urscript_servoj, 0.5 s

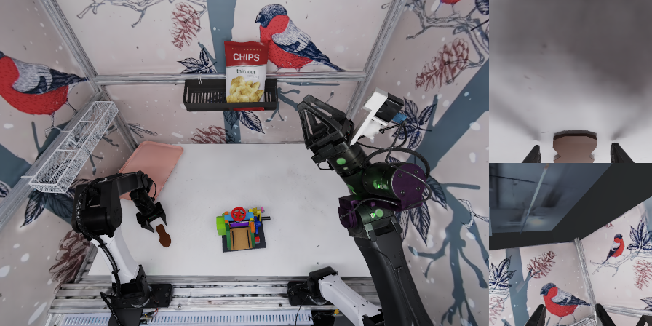R joints 14 54 81 16 -27 40, 196 -172 654, 51 62 60, 85 -47 -24, 33. L joints 9 113 69 -66 11 -23, 254 312 19, -33 -23 -92, 55 -83 1, 53. Camera -127 -58 881, 64 0 -77, -1 -100 -1
servoj([0.2453, 0.9447, 1.4061, 0.2863, -0.4777, 0.7059]) # right
rq_move(168) # right
servoj([0.1555, 1.9723, 1.1963, -1.1579, 0.1914, -0.4002]) # left
rq_move(116) # left

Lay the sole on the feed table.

servoj([0.1547, 1.9803, 1.1843, -1.1428, 0.1916, -0.4025]) # left
rq_move(118) # left
